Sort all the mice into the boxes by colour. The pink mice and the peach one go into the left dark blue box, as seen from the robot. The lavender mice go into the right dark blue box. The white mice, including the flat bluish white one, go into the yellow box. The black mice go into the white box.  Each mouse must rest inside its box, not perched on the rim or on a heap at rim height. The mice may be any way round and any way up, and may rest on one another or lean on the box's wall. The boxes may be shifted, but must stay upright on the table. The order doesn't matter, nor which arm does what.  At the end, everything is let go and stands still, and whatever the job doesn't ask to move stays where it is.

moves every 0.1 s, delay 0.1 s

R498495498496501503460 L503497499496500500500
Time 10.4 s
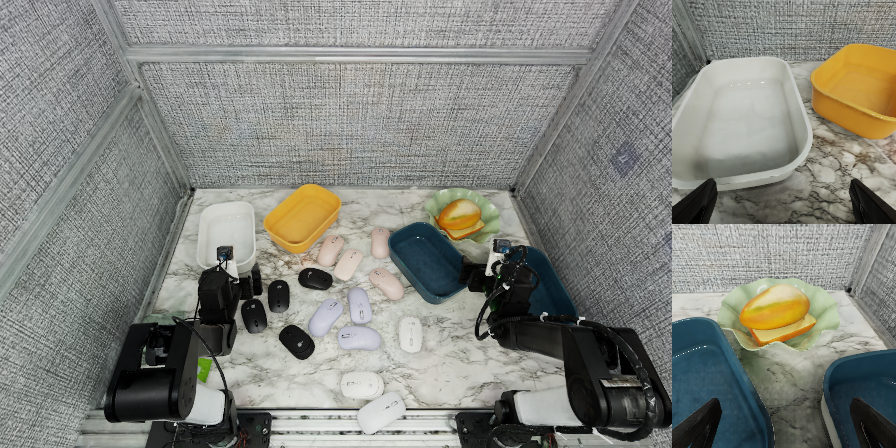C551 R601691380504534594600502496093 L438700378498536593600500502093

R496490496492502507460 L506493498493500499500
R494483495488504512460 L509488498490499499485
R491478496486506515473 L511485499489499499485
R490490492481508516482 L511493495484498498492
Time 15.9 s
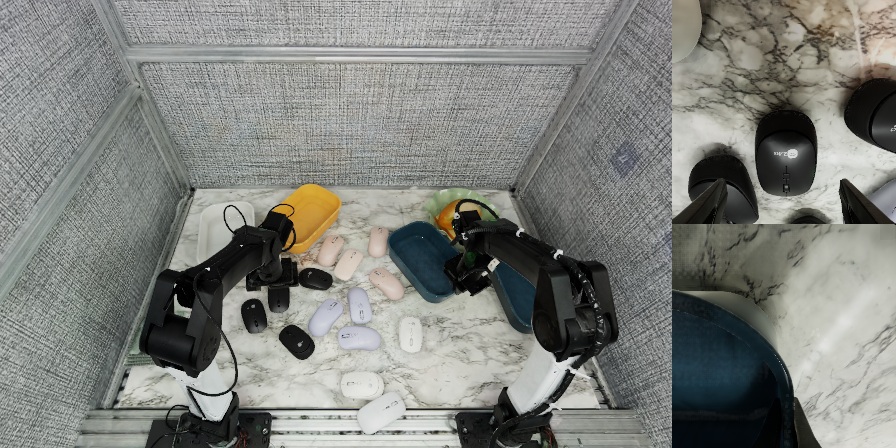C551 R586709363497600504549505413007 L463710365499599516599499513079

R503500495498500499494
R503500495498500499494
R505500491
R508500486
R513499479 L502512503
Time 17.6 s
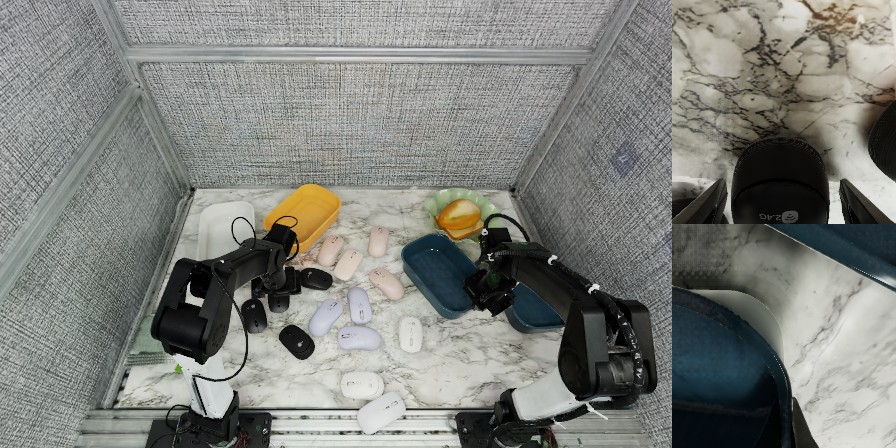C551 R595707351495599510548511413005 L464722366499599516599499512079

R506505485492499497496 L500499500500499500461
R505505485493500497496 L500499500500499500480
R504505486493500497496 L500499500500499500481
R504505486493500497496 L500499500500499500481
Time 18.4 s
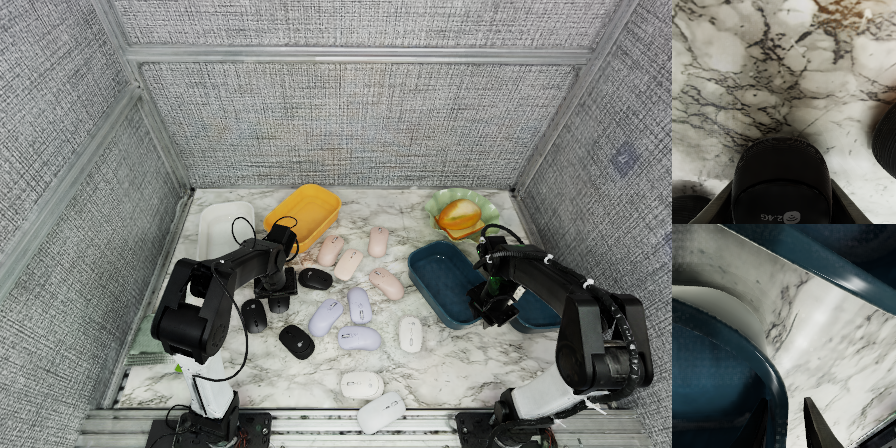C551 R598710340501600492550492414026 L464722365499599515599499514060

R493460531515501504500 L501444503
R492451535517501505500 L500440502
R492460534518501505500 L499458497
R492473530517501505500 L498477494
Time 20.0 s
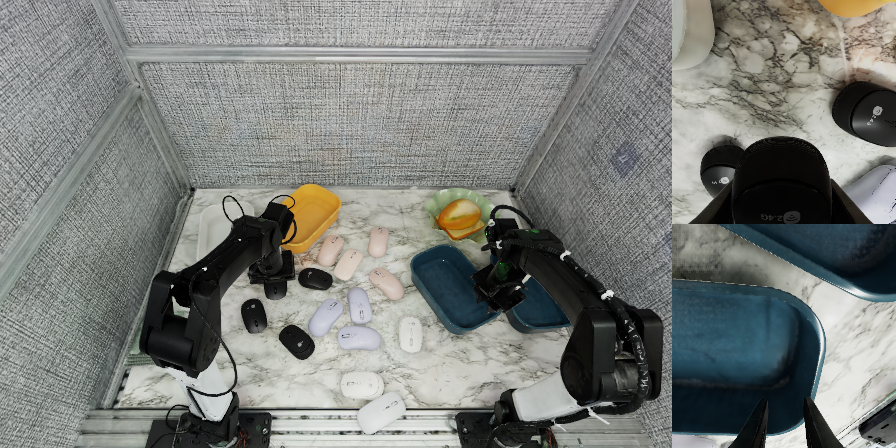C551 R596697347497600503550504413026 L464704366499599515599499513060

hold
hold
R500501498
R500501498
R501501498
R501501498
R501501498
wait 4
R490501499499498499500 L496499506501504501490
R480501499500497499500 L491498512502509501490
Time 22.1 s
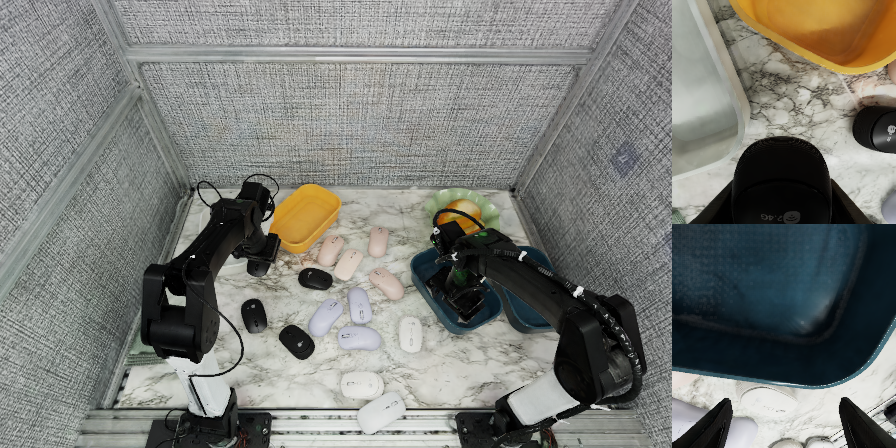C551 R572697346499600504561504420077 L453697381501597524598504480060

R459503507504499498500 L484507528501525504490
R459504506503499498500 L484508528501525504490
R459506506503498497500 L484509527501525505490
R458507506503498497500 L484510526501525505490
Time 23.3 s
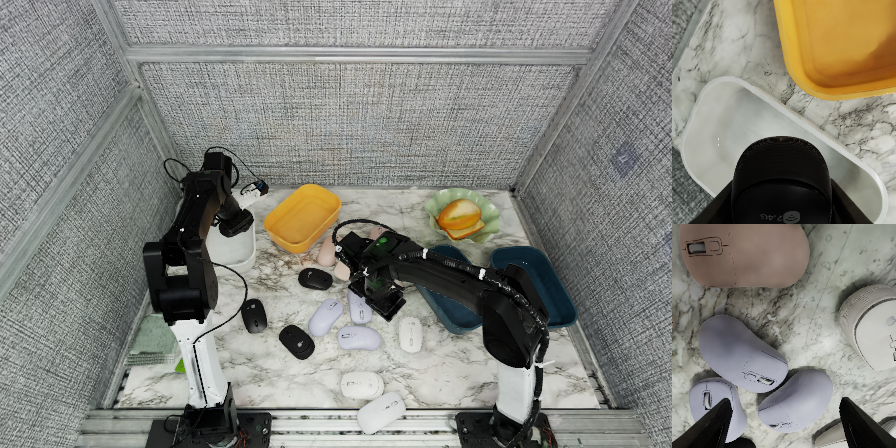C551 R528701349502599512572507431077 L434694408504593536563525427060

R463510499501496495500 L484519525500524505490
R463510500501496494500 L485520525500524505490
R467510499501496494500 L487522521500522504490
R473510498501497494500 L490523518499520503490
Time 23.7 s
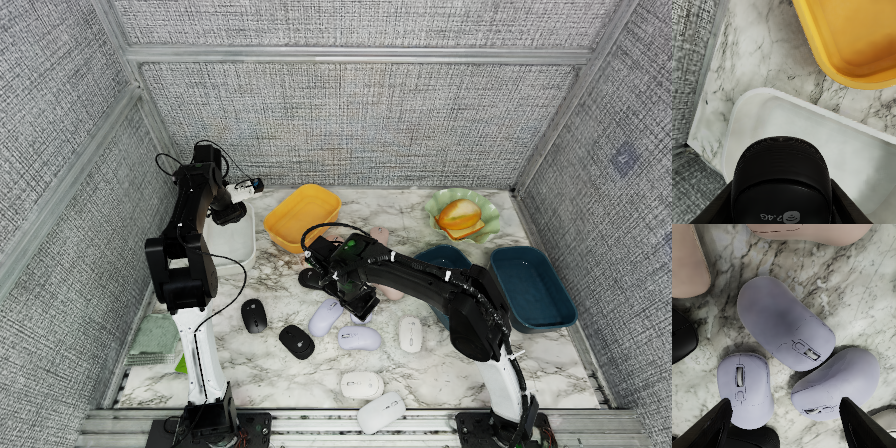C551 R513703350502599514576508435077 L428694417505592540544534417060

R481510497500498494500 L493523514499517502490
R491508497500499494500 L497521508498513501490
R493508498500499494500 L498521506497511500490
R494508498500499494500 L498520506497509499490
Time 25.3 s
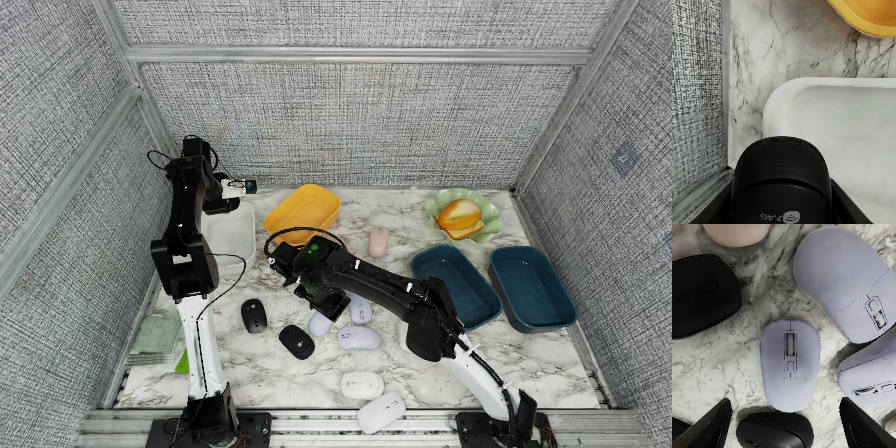C551 R498704350505599516579505439077 L421695426507590543516541410060

R502508498500499497500 L502521499496500497490
R501505499 L501516500497500498490
L501507500
hold
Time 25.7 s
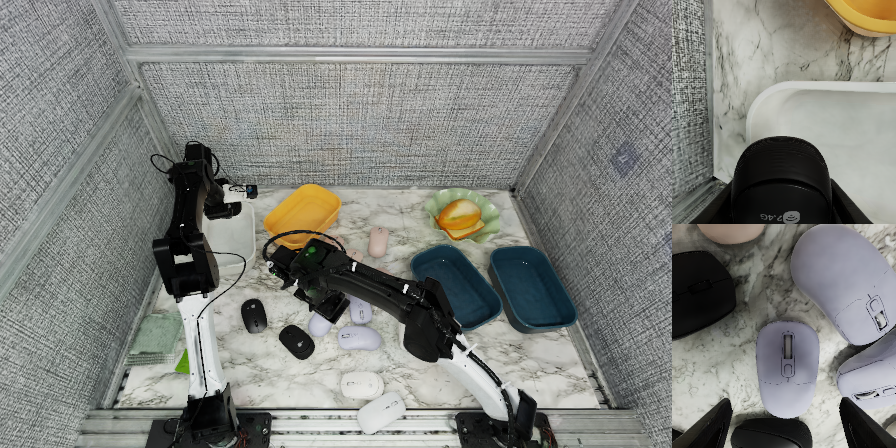C551 R499706350507598516580504440077 L422701426510592539516537409060

L500497500
L500497500
L500497500
L500497500
L500497500
L500497500
L500497500
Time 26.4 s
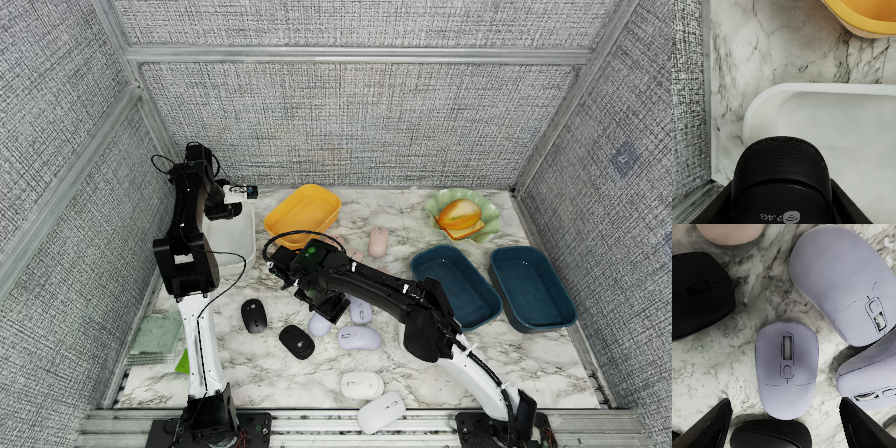C551 R499706350508598516580503440077 L422701426510592539517537408060

L499496501
L500495501
L500495501
L500495501
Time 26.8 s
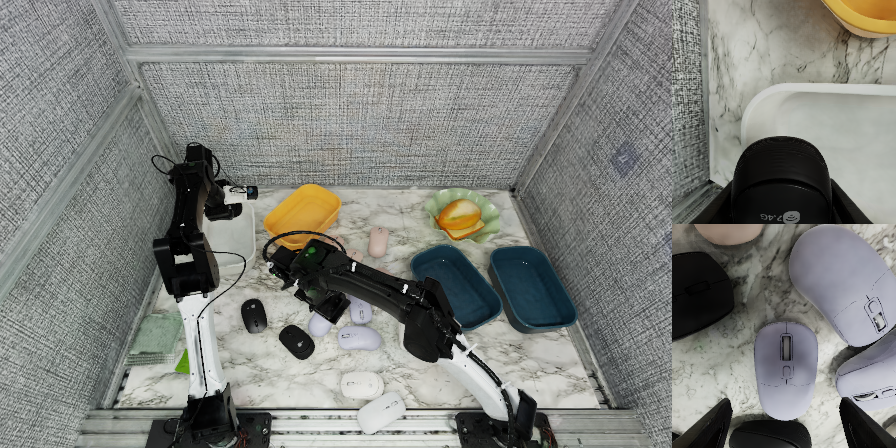C551 R499706350508598516580503440077 L422702426510592538517536408060

L499495501
L500495501
L500495501
L500495501
L499510501
L498525500501501500490
R500513499 L498534499
R500525498500501500500 L498533502
R499533499 L498527506504501501490
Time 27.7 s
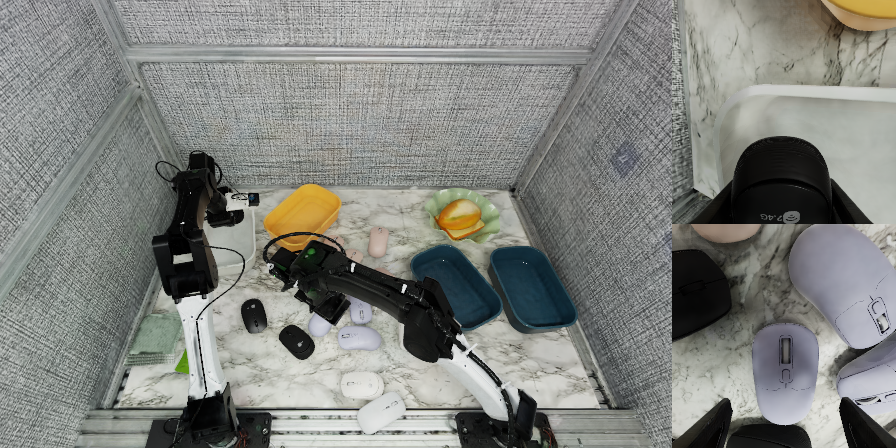C551 R500709349510598515580501440077 L422710424511593536517534408060

R493528502502501504500 L498524507504501501490
R490515504503501506500 L498515506504501501490
R490505504503501505500 L498506505504501501490
R491500503502501505500 L499503503
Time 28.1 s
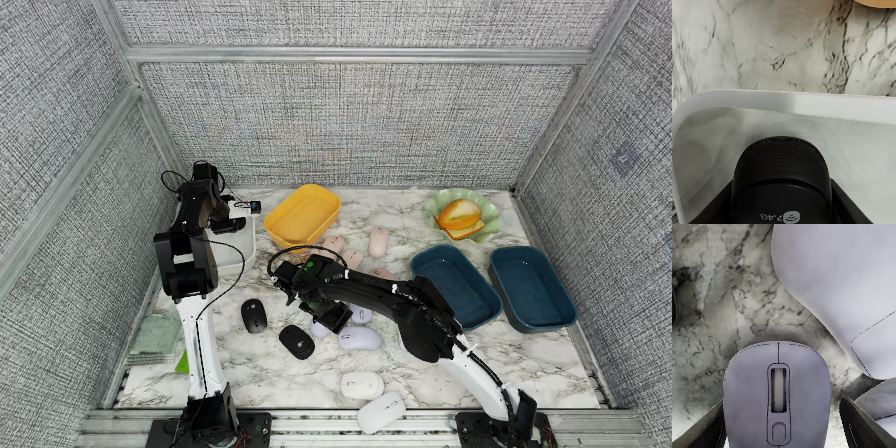C551 R501719349512598514580499440077 L422717425510592538517536408060

R493499502501501504500 L499502500
R496499500
R496499500
R496499500 L500501498
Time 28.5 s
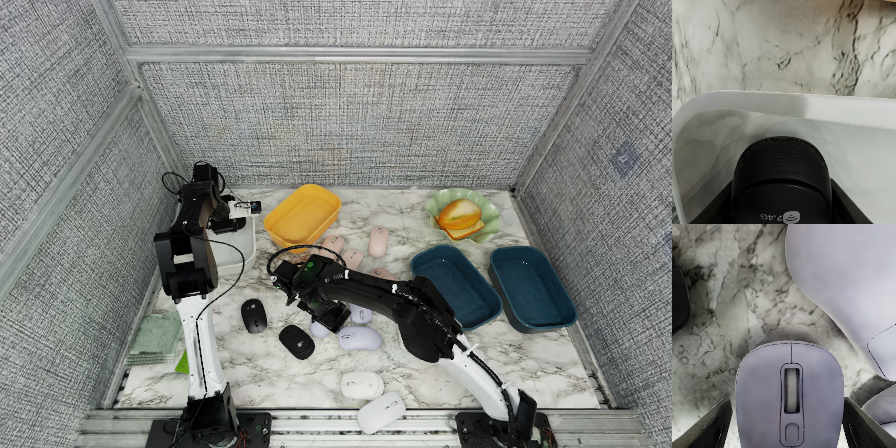C551 R500719349510598515580501440077 L422717426510591540517538409060

R497499499
R498499499500501502461 L500500499500501500514
R498499499500501501461 L500499500500501500509
R501491497499501500479 L500492500499501500507
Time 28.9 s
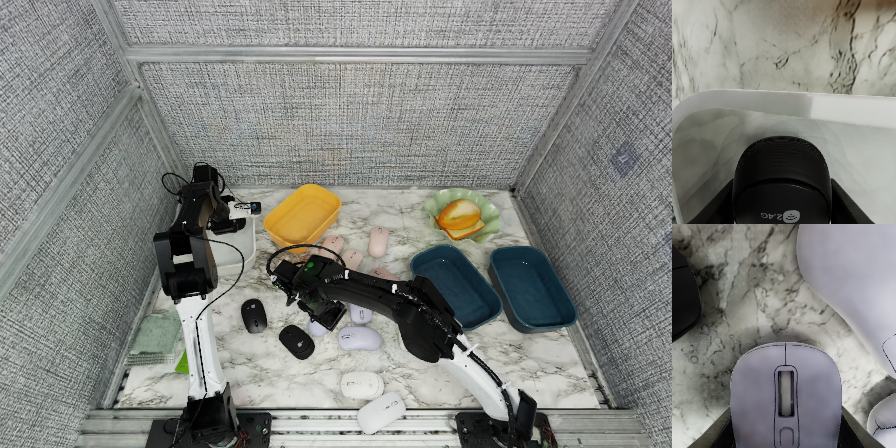C551 R499720350508598517580504440059 L422717426510591540517538409066

R502485496499501499480 L500486499
R502470496499500499480 L501470499
R501455498499500500480 L501460498
R499444499501500503490 L502453496499500499511
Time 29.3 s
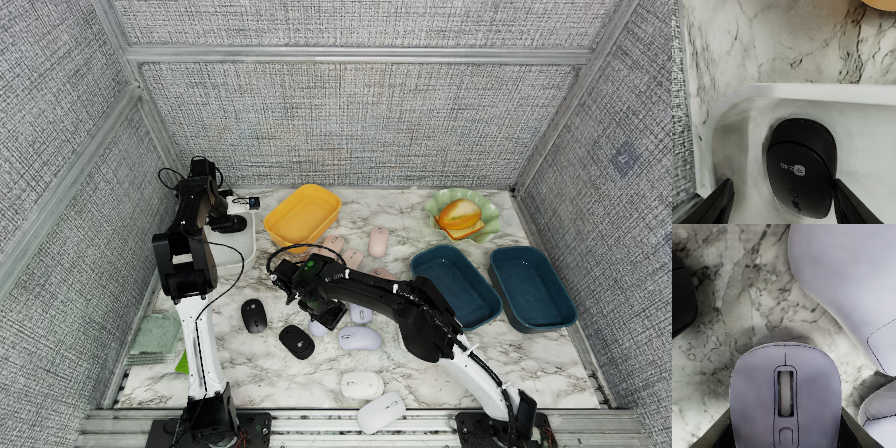C551 R499717350508598516579503439058 L421710427509590542515540410069

R501442498502500503490 L502455492499500499511
R506459496 L503483487495500498506
R505468496 L503500486493500498500
R505478497 L503509489493500498500
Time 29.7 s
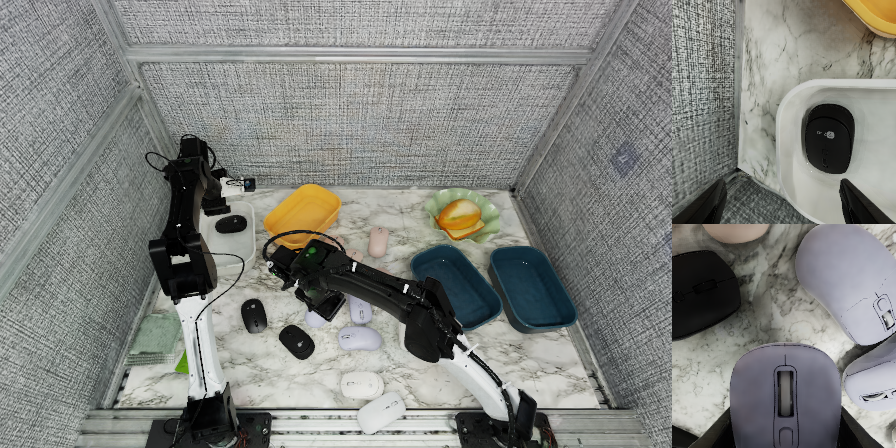C551 R498706350506598516579505439058 L421694429509588547515545412079

R503480498 L502509492495500499500
R501480499 L502507495496500499500
R500480500502500502490 L502506497497500499500
R499480500502500503490 L501506497
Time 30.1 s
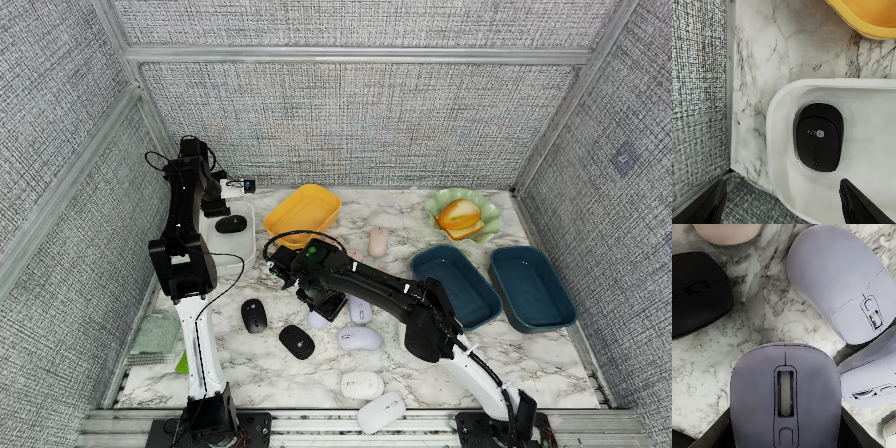C551 R499705349508598515579503439058 L421694427509589544515543411079

R498483501502500503490 L501506499
R499489501 L501507500
R499496501 L500507500
R500502501 L500507501
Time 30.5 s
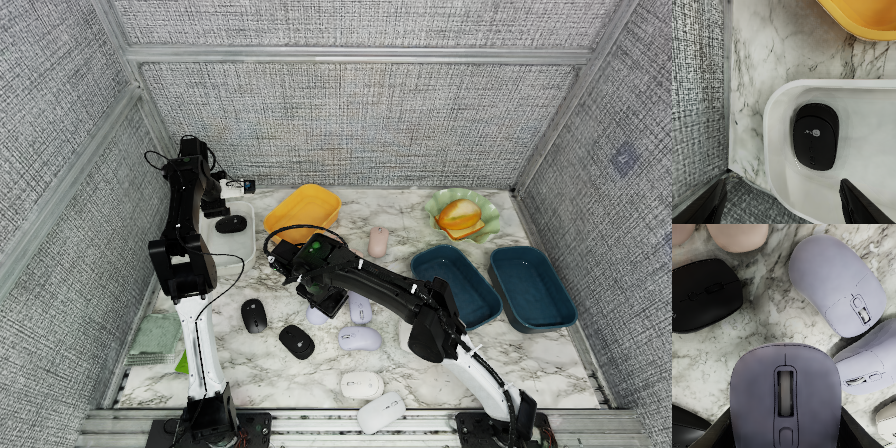C551 R499700349505598517579507439058 L422694426510590543515542410079

R500504500 L500508501
R500505501 L500507501
R500504501 L500507501
R500504501 L500505501
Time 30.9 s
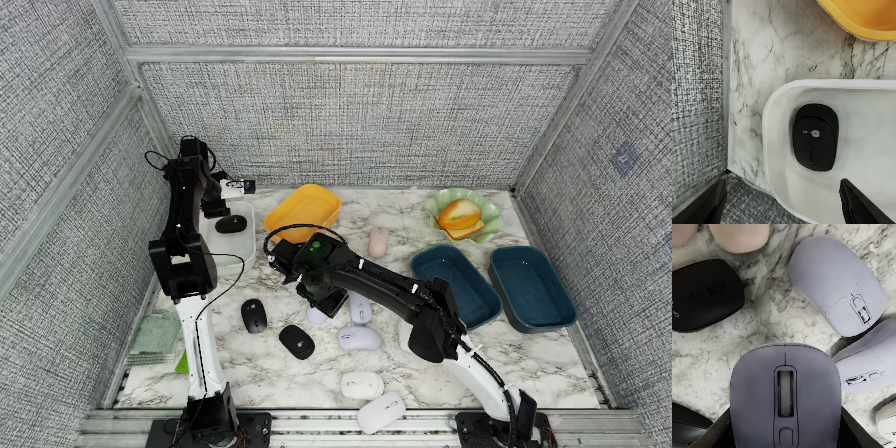C551 R499699349505598517579507439058 L422695426510590543515541410079

R500504500
R500504500
R500504501
R500504500
R500504501
R500504501
R500504500
R500504500
R500504500
R500504500
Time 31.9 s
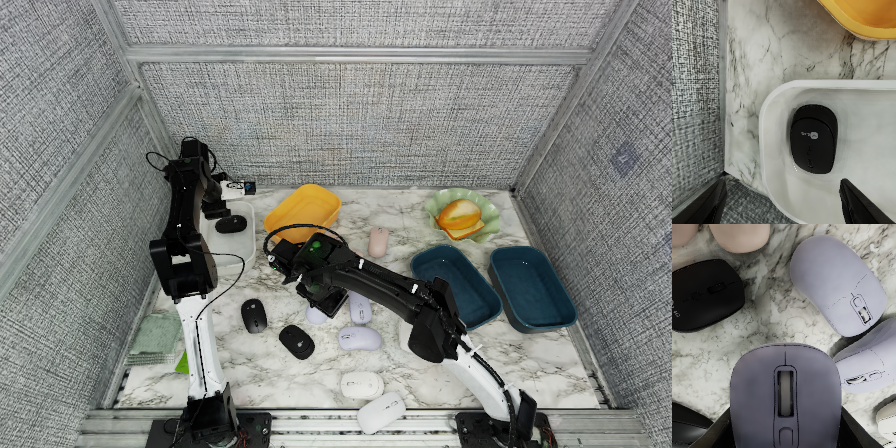C551 R499699349504598517579507439058 L422696426510590542515540410079

R501504500
R501504500
R510502500500502499490 L506498492
R519500500499503499490 L513497484498500500500
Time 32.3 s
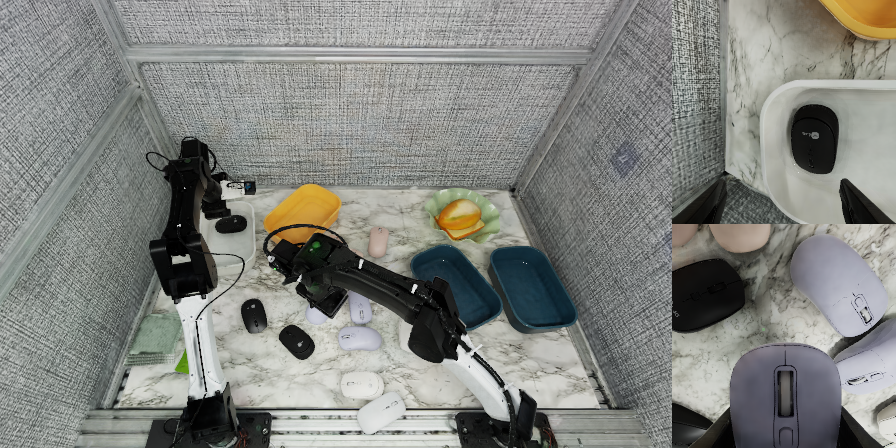C551 R499700349505598517579506439058 L422696426510590542515541410079

R530494501499505499490 L520492473497501499500
R532476505502507504490 L525475473501501500500
R533465509504508507490 L529466472503502500500
R534465510504509507490 L530467471503502500500
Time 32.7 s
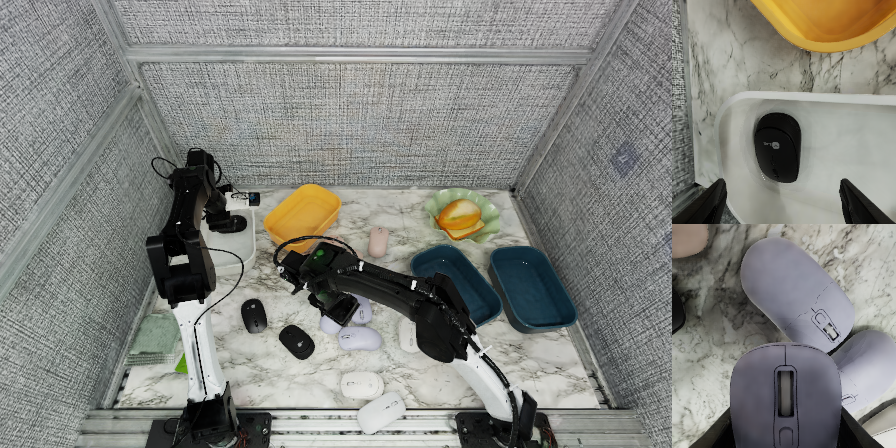C551 R509706346514598512577497437058 L427700417512593535516533407079

R534472509503508506490 L529475470502502500500
R535479506501508504490 L527483467500501500500
R537482505501508503490 L527486466499501499500
R537481505501508504490 L527486467499501499500
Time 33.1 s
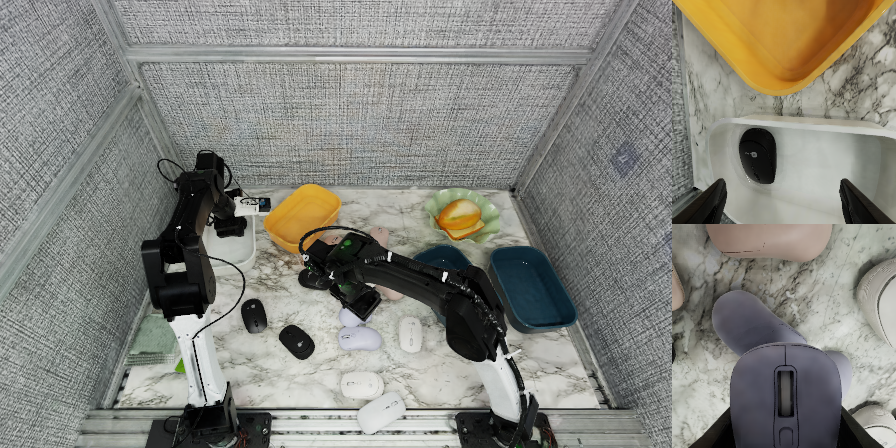C551 R521701348514598512572498431058 L436696407515593533513531406079

R537479504501508504490 L527487467499501500500
R537478504501508504490 L528488465499501500500
R537479503501507504490 L528492464498501500500
R538481502501507503490 L526494464498501500500
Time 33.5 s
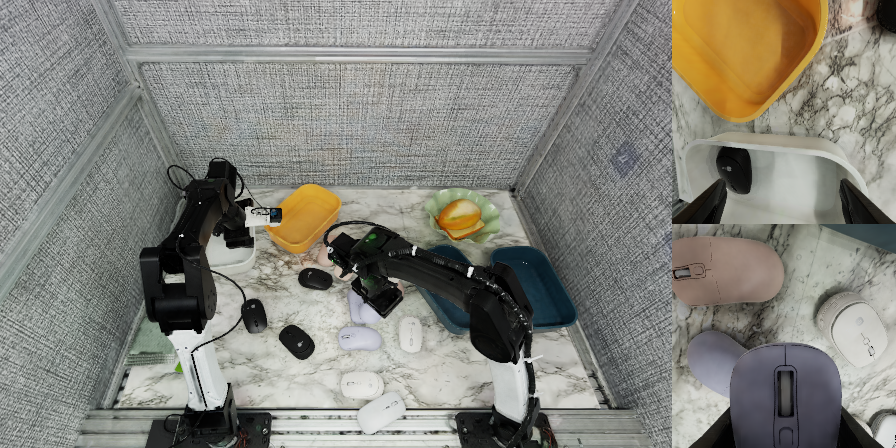C551 R534699349516598510566497425058 L446695396517594529511528405079

R538482501501506503490 L525496465499500500500
R537482501501506503490 L524497465499500500500
R538483501500505502490 L525497465499500500500
R539484501500505502490 L524497466499500500500
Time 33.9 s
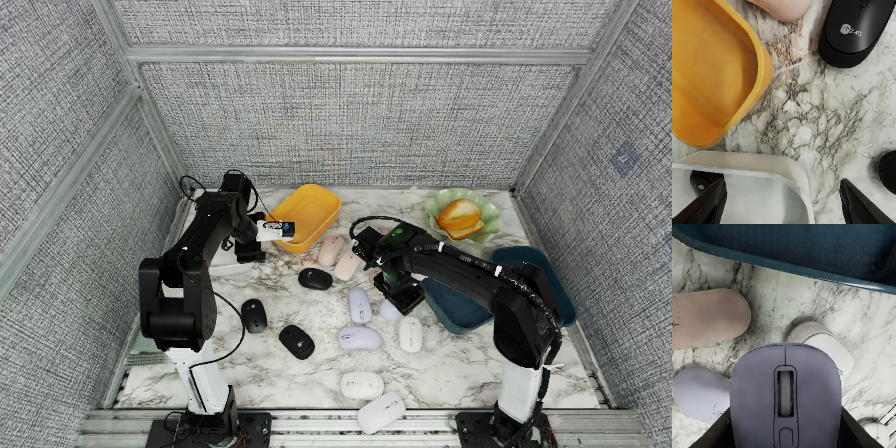C551 R546696349517598508559497419058 L455696385519595525509524403079

R540485501500505501490 L524499465498500500500
R541486499500505501490 L523500464498500500500
R541487499500504500490 L523500464498500500500
R542488499500504500490 L523500464498500500500
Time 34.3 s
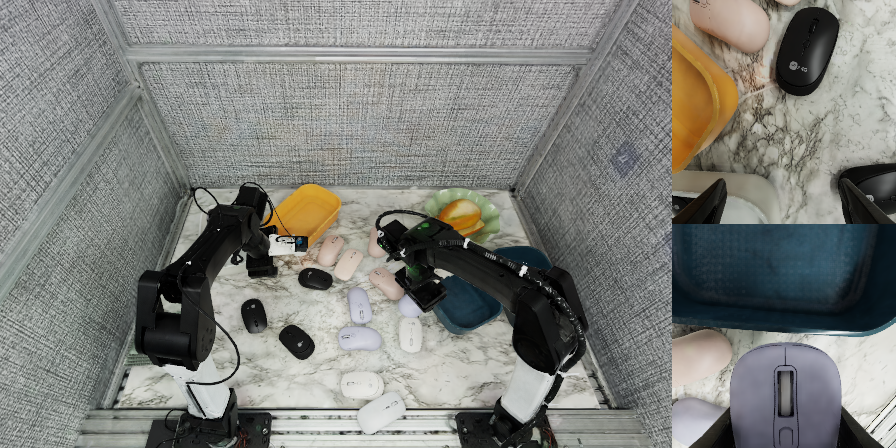C551 R559695349518598505552495414058 L464698374521595521506520402079

R542489499501504499490 L523500465498500500500
R542489499501504499490 L523501465498500500500
R542489499501504499490 L523503464498499499500
R542489500501504499490 L522503464498499499500
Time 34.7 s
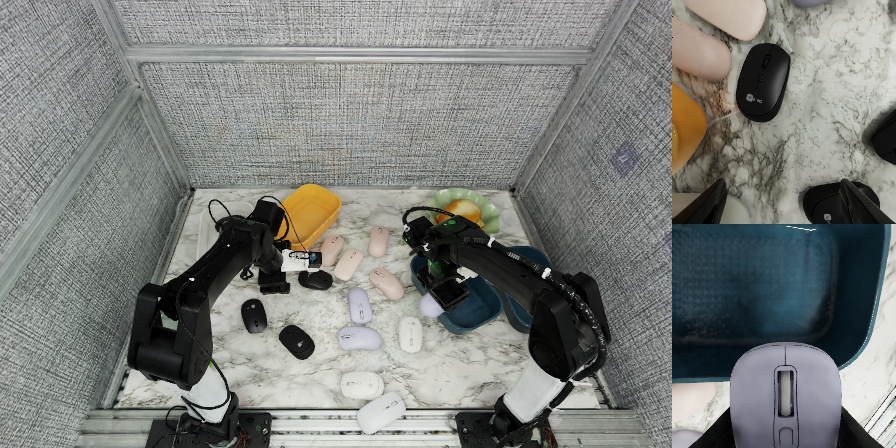C551 R572694349520598503545493411058 L473699363524596517503516401079

R543490500501504499490 L522503464498499499500
R542490499501503498490 L523502465498499499500
R542490499502503498490 L523502465498499499500
R542490500502503498490 L522503465497499499500
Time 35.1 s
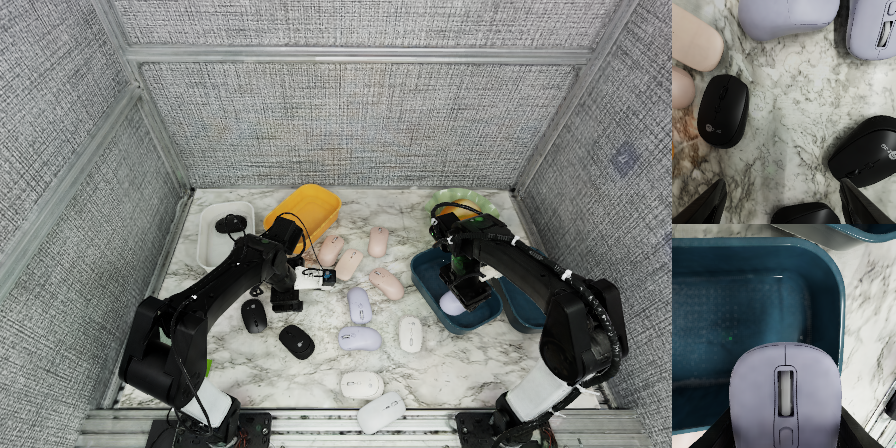C551 R585694349522598500537491408058 L482701352526596513501513401079

R542491500502503498490 L521504465497499499500
R542491500502503498490 L521504465497499499500
R542491500502503498490 L522504465498499499500
R542491500502503498490 L523504465498499499500
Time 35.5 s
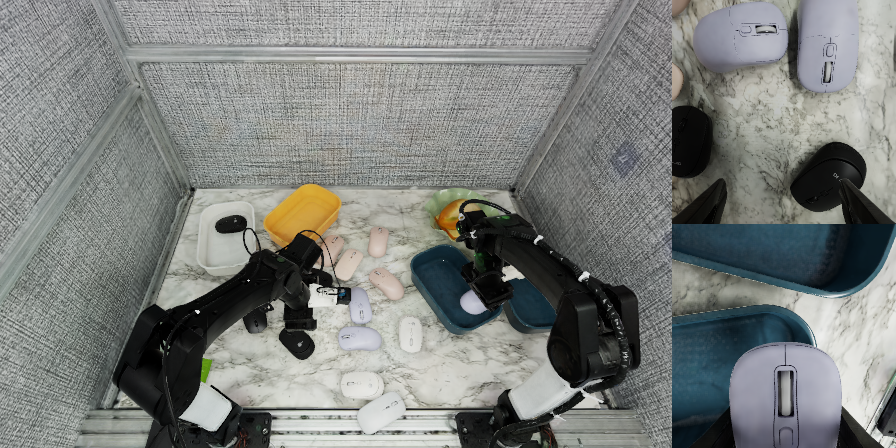C551 R598693349524597497530490405058 L491703341527596508499509400079

R542492500502503497490 L522504466498498499500
R541493499502503497490 L521504467498498498500
R541495499502502497490 L521504468498498498500
R541497500502503497490 L521504468498498498500
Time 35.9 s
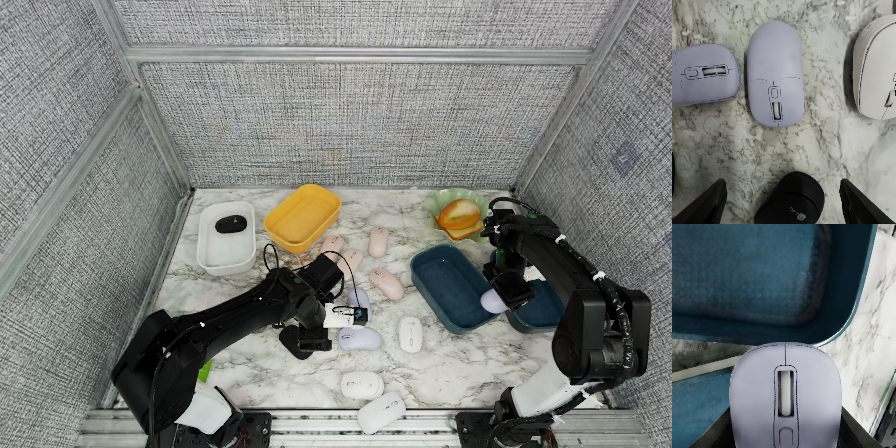C551 R610693349525597495523489403058 L500706329529596503496505400079

R542500500502503496490 L522504468498498498500
R541502501502503496490 L522505468498498498500
R529501501501500497490 L513503479499497499500
R526503502500500497490 L512503482499497499500
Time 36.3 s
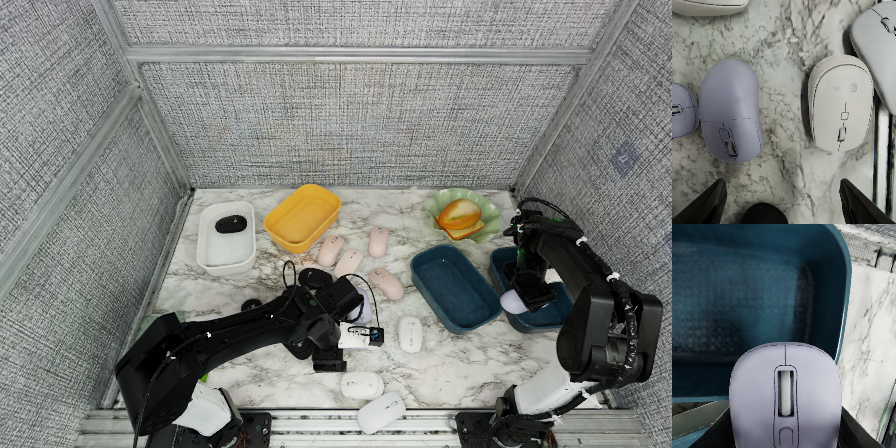C551 R623694348528596495515490402058 L509707318531595499493501400079

R525504502500500498490 L511504483499497499500
R526505501500501498490 L511506482
R521503501 L506507486
R517502501501500498490 L503507490500498501500
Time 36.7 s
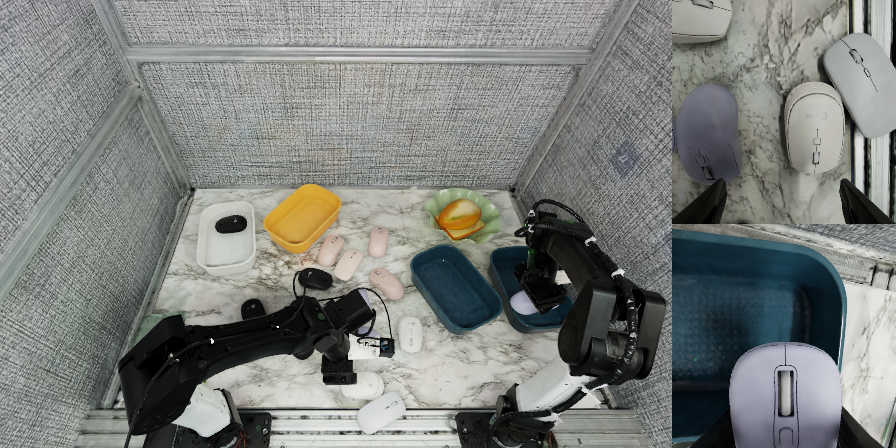C551 R629696348529596494513490401058 L514707313533594498493500400079

R514502501 L502507492
R515503500500500498490 L503506491500499501500
R515503500 L503506491
R513503500500500498490 L501506493
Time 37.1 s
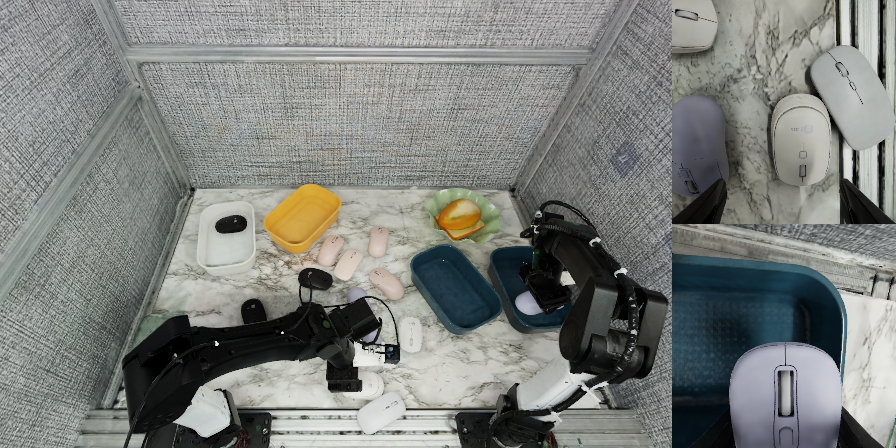C551 R633697349530595494512490401058 L516708310534594497494499400079

R513502500 L501506493
R513502499500501499490 L501506494501499501500
R512502499 L500506494
R510501500 L498505497
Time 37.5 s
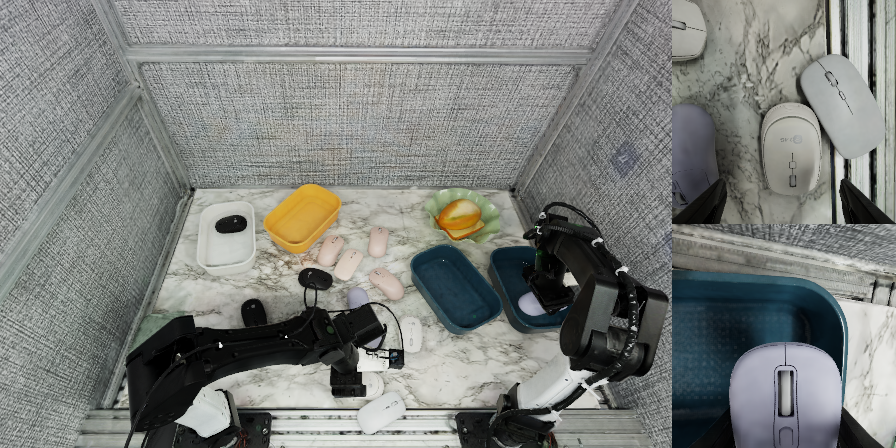C551 R635698349530595493510490401058 L518709307535594496494498400079

R507499500 L497505498
R506497500 L496505500
R506497500 L495505500
R505497500 L495504500
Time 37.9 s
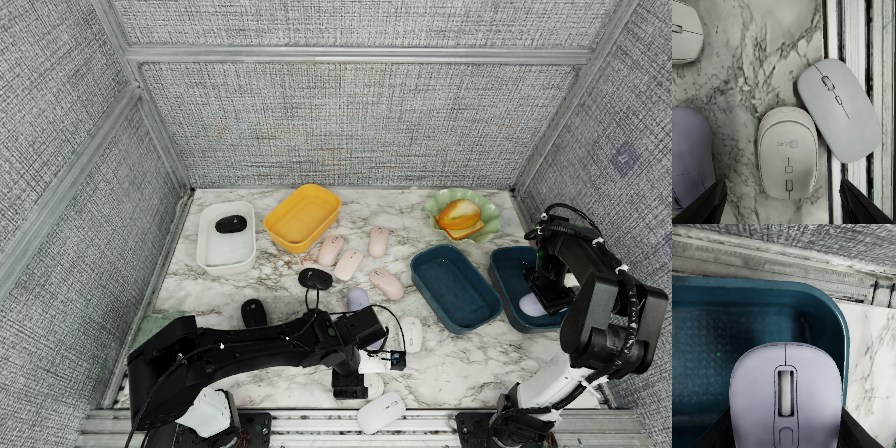C551 R636699349530595493510489401058 L519709307535594496494497400079

R505497500 L495504501
R504497500 L495503501
R503497501 L497502501
R502497501 L498501500
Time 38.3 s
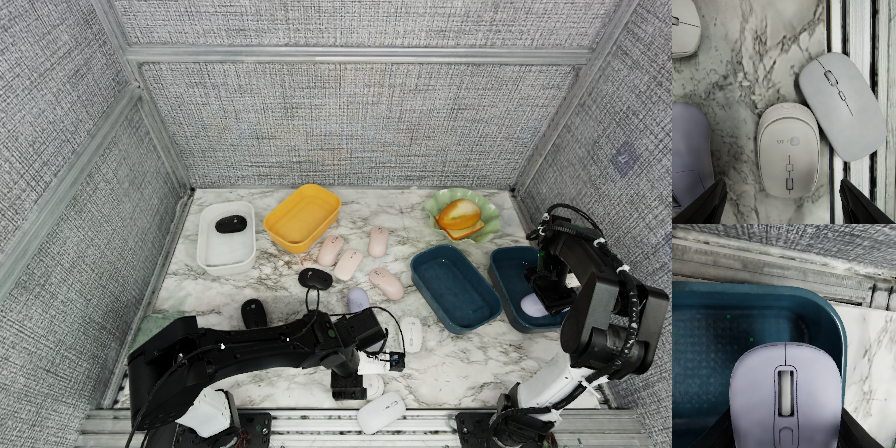C551 R637699348530595493510489401058 L518710307533594497495498400079

R501498501
R501498502
R501498502
R500498501
R500498501
R500498501
R500498501
R500498501
R500498501
R500498501
R500498501
R500498501
